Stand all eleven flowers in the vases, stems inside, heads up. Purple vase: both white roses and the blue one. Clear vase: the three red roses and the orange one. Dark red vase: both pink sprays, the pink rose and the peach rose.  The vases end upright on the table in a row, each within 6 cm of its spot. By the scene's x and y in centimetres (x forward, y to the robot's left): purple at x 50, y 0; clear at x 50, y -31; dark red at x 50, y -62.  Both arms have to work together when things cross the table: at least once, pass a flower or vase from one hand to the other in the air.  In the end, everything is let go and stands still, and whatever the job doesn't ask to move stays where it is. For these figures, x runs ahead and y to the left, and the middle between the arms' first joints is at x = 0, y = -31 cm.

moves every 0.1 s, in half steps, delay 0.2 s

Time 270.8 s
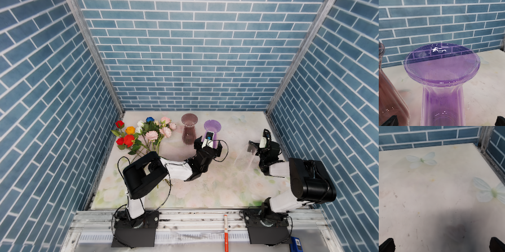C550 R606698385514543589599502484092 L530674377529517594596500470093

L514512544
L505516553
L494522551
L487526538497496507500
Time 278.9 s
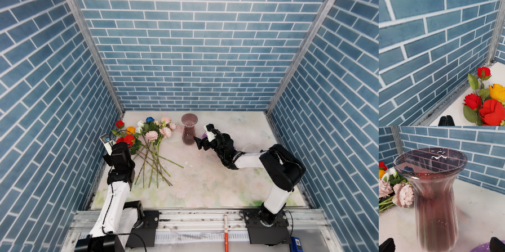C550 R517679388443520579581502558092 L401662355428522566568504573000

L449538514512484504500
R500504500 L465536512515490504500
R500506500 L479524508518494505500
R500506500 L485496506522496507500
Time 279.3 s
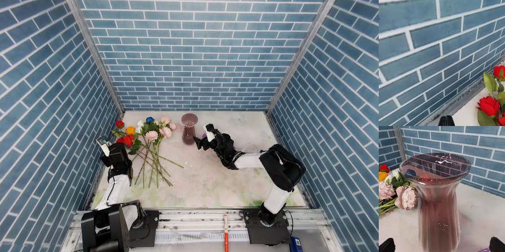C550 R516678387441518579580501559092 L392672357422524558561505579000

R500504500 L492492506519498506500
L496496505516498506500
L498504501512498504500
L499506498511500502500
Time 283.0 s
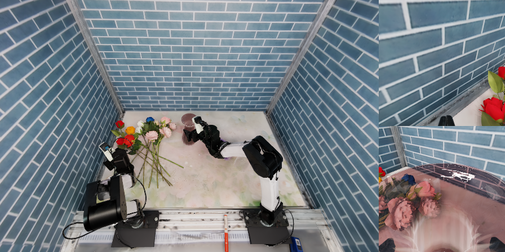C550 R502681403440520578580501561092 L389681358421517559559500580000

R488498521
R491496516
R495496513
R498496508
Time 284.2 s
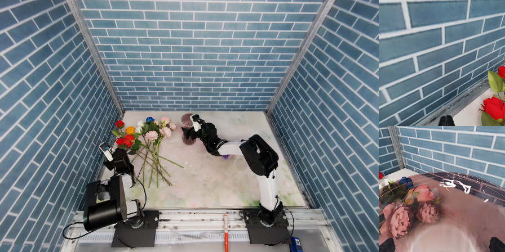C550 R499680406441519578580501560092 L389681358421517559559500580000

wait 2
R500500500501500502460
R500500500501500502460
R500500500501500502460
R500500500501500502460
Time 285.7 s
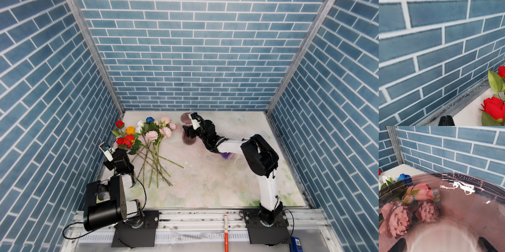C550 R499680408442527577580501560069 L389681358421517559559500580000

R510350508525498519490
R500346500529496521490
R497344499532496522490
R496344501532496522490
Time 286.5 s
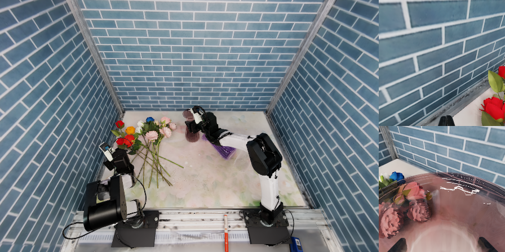C550 R502674412444532577581502558069 L389681358421517559559500580000

R561366560513504508490
R591416547503506501490
R598462529494506495490
R588496512490504492490
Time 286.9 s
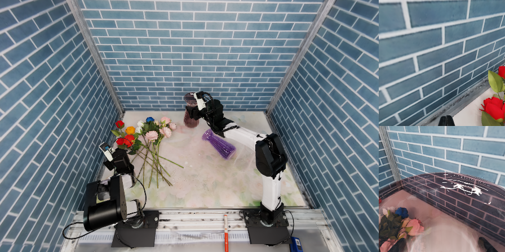C550 R506647419442515580581502559069 L389681358421517559559500580000

R547518501488498494490
R545520495491496494490
R551518489492496496490
R571514487493496497490
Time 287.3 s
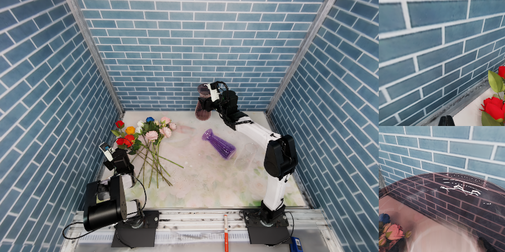C550 R522639423447516583584501554069 L389681358421517559559500580000

R563516493493500497490
R571518494495502496490
R570526493495500496490
R576536486492498496490
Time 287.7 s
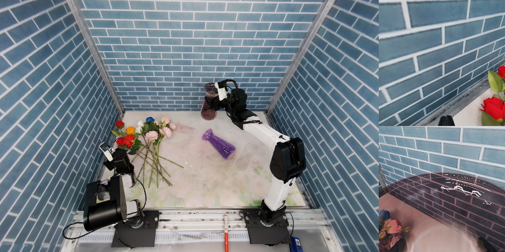C550 R531635422446516583584501555069 L389681358421517559559500580000

R551538489491496497490
R559542493492498498490
R562546491493498497490
R574554488492498498490
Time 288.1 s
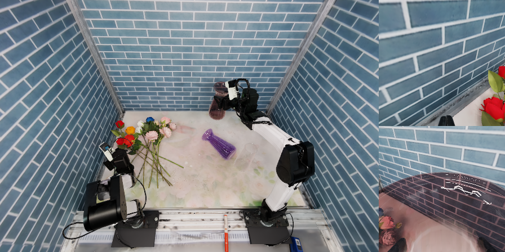C550 R543634421447516583585500553069 L389681358421517559559500580000

R556546493493498497490
R558546496
R558550492
R565562489497496499490
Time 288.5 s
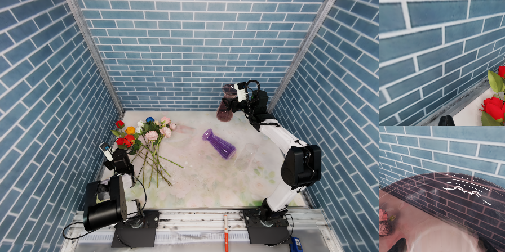C550 R555637420449518584586501552069 L389681358421517559559500580000

R548556491
R550560495
R549564493
R556574490
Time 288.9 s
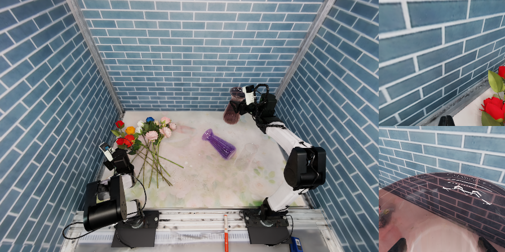C550 R566641419450519584586501551069 L389681358421517559559500580000

R540564491
R544568494497498499490
R544574494
R550590492
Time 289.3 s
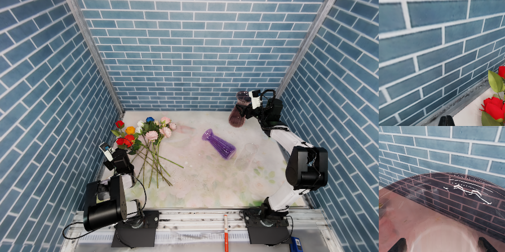C550 R575647417450519585586501550069 L389681358421517559559500580000

R539586493494494502490
R544594496493496500490
R543606499493496500490
R547622497491494501490
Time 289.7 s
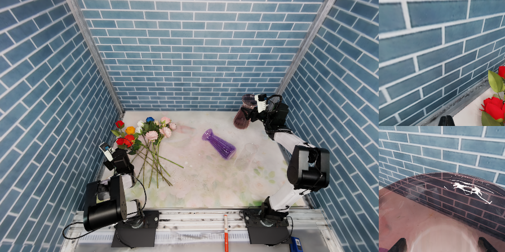C550 R584651416451516586587499550069 L389681358421517559559500580000

R540642499487496502490
R529642499485496503490
R512630496485494503490
R504604495488494504490
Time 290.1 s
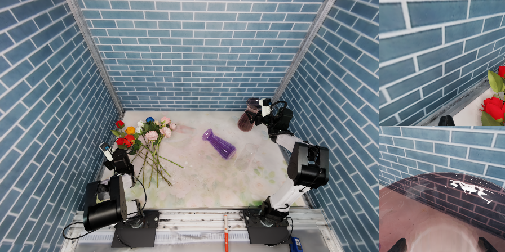C550 R592659416452515586587498549069 L389681358421517559559500580000

R495592493490494502490
R494590495491494504490
R495594493488496504490
R497602492486496505490
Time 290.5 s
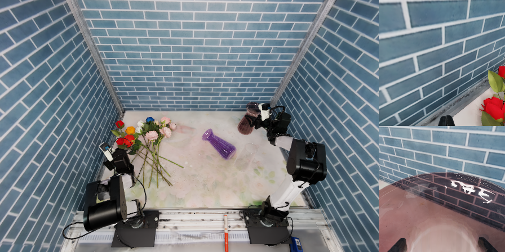C550 R593665416451515586587497550069 L389681358421517559559500580000

R496602491483498504490
R496592491483498504490
R499590491483498504490
R497590492483498504490
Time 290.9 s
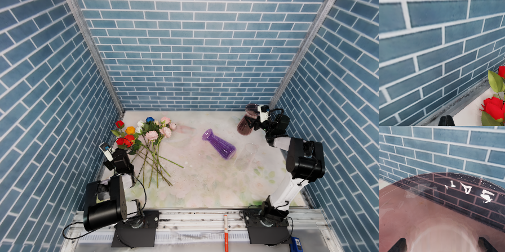C550 R593669416451514586586497550069 L389681358421517559559500580000

R497594492483498504490
R498594490482498505490
R496590488482498505490
R496584488482498505490
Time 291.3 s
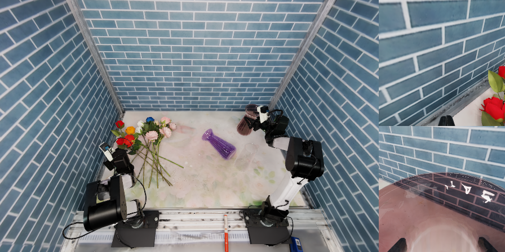C550 R593670417451513586586496550069 L389681358421517559559500580000

R496580488482498505490
R496580488482498505490
R496582488482498505490
R498574490482498505490
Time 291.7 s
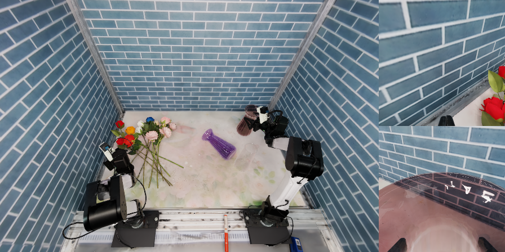C550 R593671417451513586586496550069 L389681358421517559559500580000

R499552491486498505490
R499518496494498502490
R502504499
hold
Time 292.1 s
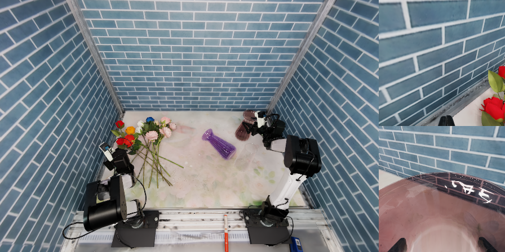C550 R592680415449518584586501551069 L389681358421517559559500580000

hold
hold
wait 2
R499502498497500499525
R499502498498500501525
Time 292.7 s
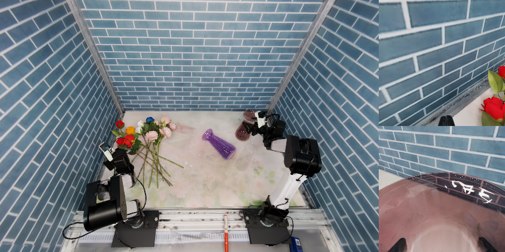C550 R593680415449518584586501551069 L389681358421517559559500580000

R502504499497502502522
R502516496491502501500
R514520478487504502500
R523518462487504502500
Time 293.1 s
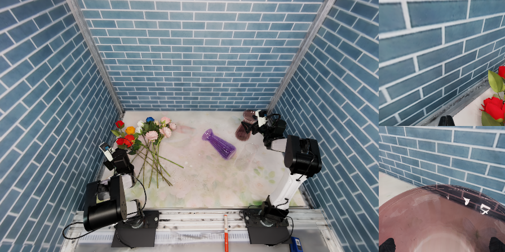C550 R592677416448515584585498553092 L389681358421517559559500580000

R535510439490502502500
R540510424488500501500
R539514417487500502500
R533488414479496498500
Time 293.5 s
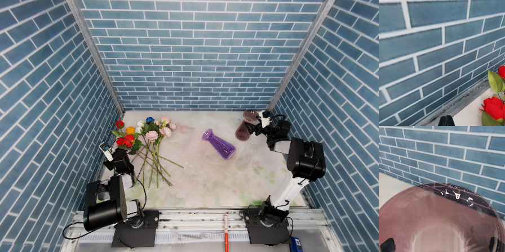C550 R597675411450515585586498551092 L389681358421517559559500580000

R526468411470494492500
R499448428460492484500
R476444448450492481500
R446480457440492481500
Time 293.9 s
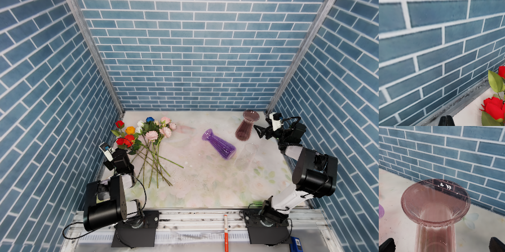C550 R605665399452519586587494550092 L389681358421517559559500580000

R426528454430496483500
R436568454433500488500
R438574453436504486500
R438562456443506484500
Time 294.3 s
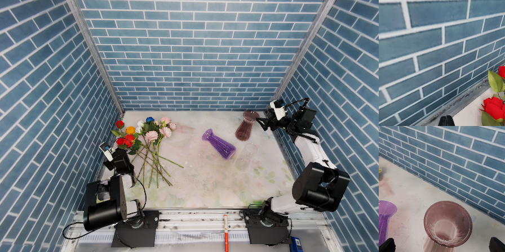C550 R597648395451535580583490555092 L389681358421517559559500580000

R434544458450504481500
R429536457455504478500
R433540459455506478500
R434546461455508478500
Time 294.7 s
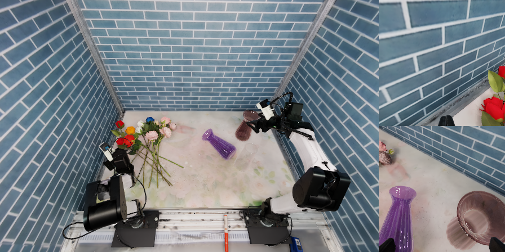C550 R584651390453554569581495559092 L389681358421517559559500580000

R435556470452508477500
R438568477450510474500
R448576485451512475500
R452588490450512474500
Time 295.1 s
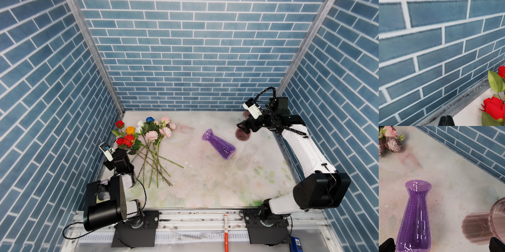C550 R570650386457567561578494562092 L389681358421517559559500580000

R455588495451512471500
R458582500455510473500
R459588504456508472500
R465596505455508470500
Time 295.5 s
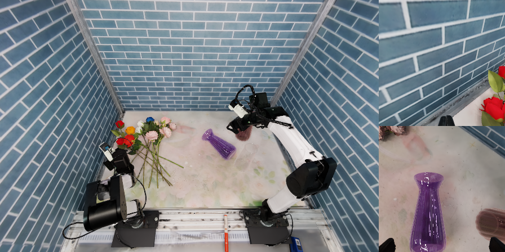C550 R558657387464580548577496564092 L389681358421517559559500580000

R465596510457506469500
R468598510458506471500
R478594503461506471500
R487586499463506475500
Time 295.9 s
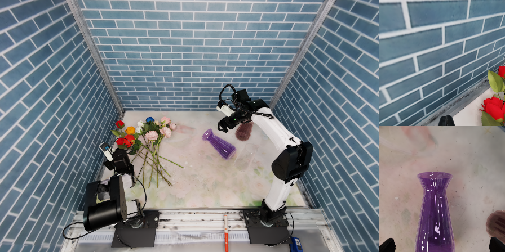C550 R549666392473589536576497565092 L389681358421517559559500580000

R491576494467504477500
R496568491471504479500
R503558483475504481500
R504556481476502483500
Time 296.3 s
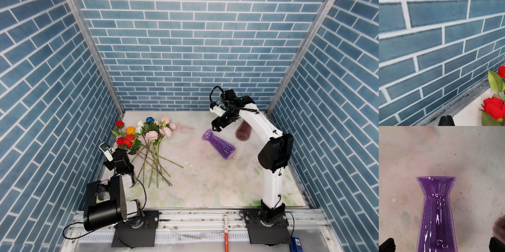C550 R544673397479594527576498565092 L389681358421517559559500580000

R505554482476502483500
R503554486477502484500
R501558484477502484500
R502558482476502483500
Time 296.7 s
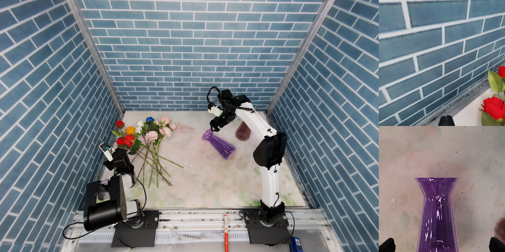C550 R543675398482595524576499565092 L389681358421517559559500580000

R500556483476502483500
R501554484479502483500
R507552478480502485500
R511548473480502485500
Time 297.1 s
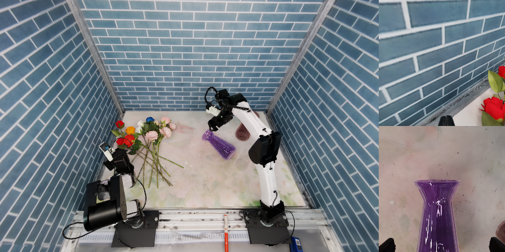C550 R541677400483596521576499565092 L389681358421517559559500580000

R512544475481502486500
R510542476482502488500
R510542479484502487500
R510542479484502487500
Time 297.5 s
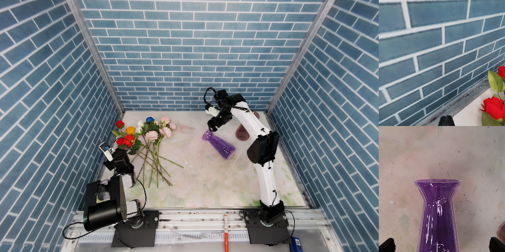C550 R541678399484597520576499565092 L389681358421517559559500580000

R509538482485502489500
R507528485490502492500
R504512492495502496500
R502502496
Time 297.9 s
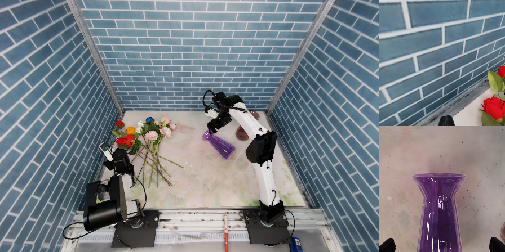C550 R541683397488598515576500565092 L389681358421517559559500580000

hold
hold
hold
R499516498
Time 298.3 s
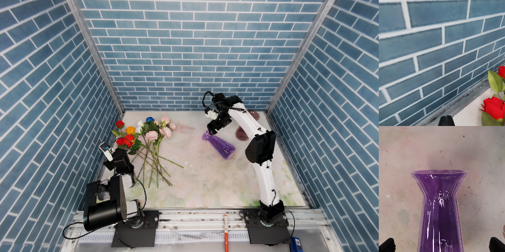C550 R542684397489599513577500564092 L389681358421517559559500580000

R497534499
R493554505
R485554517511500505500
R483524524515500507500
R480514531518500509500
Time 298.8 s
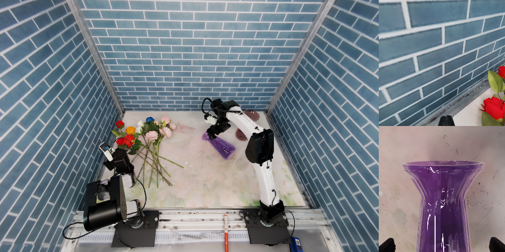C550 R543695394493600506577502564092 L389681358421517559559500580000

R481510533518500509500
R488510525515500507500
R487508524512500506500
R485506525512500506500
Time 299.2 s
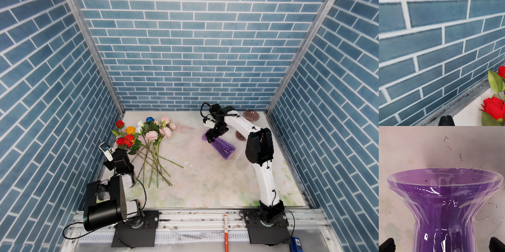C550 R541703395492599508577501564092 L389681358421517559559500580000

R488512521511500505500
R491516516507500503500
R493516515
R491514516
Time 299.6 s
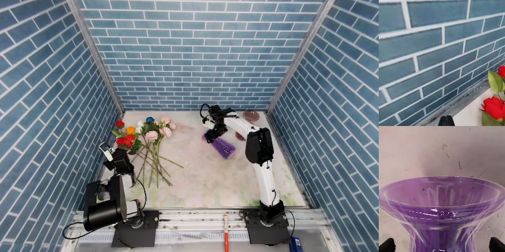C550 R540706397491599511577500564092 L389681358421517559559500580000

R494520512
R494526509
R494530509
R494526509
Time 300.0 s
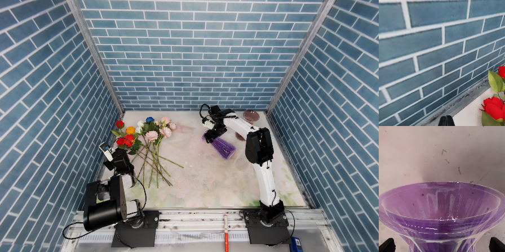C550 R540707398490599513577500564092 L389681358421517559559500580000

R496520508
R497514507
R497512507
R497512507
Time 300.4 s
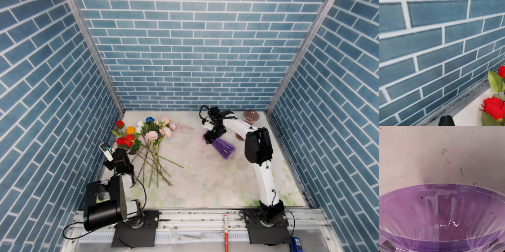C550 R540709398490599512577500564092 L389681358421517559559500580000

R498510504
R498510504
R499506503
hold
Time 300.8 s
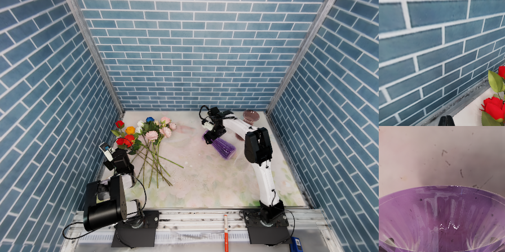C550 R539710398490599513577500564092 L389681358421517559559500580000

hold
hold
hold
R500500500500500500460
R500500500500500500460
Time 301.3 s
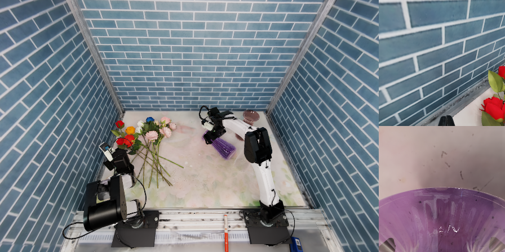C550 R539711399490599513577500564092 L389681358421517559559500580000

R500500500500500500460
R500500500500500500460
R500500500500500500460
R500500500500500500460
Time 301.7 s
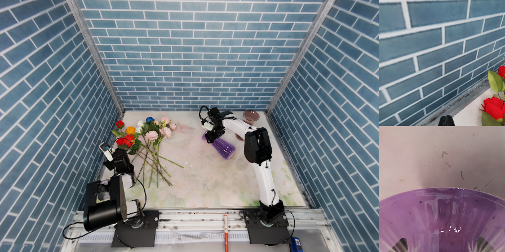C550 R539711399489599513577500564068 L389681358421517559559500580000

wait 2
R500490500506500505490
R500478500511500509490
R498460501521500517490
R496442505529498524490
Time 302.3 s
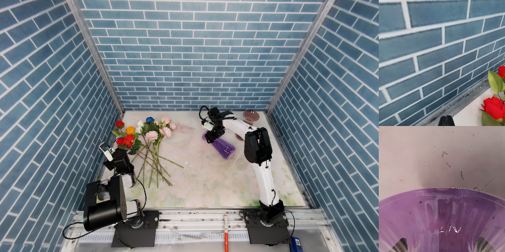C550 R539711399489598514577500564068 L389681358421517559559500580000

R488424508533498530490
R480406516540498536490
R470392531546498541490
R460382537551498545490
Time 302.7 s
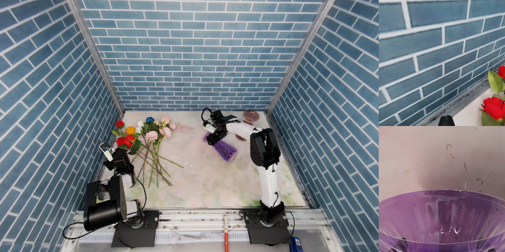C550 R540710395484597520577499564068 L389681358421517559559500580000

R446378542553498548490
R435374547556498549490
R429372552557498551490
R424372552560496551490
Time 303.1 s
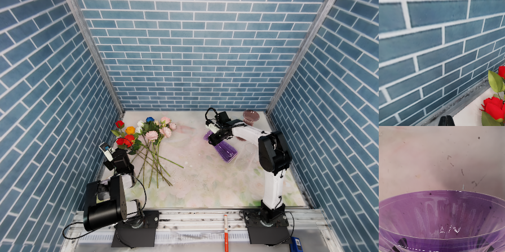C550 R539703395472590535577500563068 L389681358421517559559500580000

R416370551561496553490
R428380543551494545490
R425376542551494545490
R423370544555496547490
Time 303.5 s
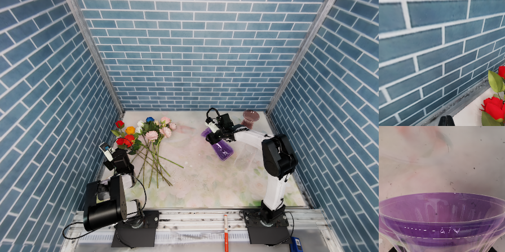C550 R534700397463580547578500563068 L389681358421517559559500580000

R419366541559496549490
R430372536551496545490
R430370536552496547490
R429370535555496547490
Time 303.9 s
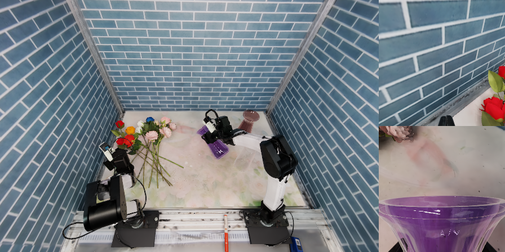C550 R527696400454569556578500563068 L389681358421517559559500580000

R426372534559496549490
R422376532560496551490
R428384533560496551490
R434390531560498551490
